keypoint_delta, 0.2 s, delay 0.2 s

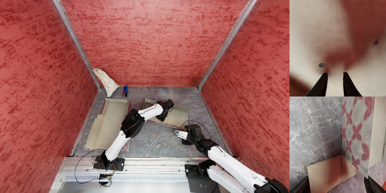R 318 763 257, -6 81 58, 24 -55 80, 83. L 164 781 398, 17 97 18, 53 -24 81, 25. Camera 800, 1 77 63, 100 -1 0

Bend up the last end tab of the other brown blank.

R511482520503505493502501502 L503529500496504490500499497
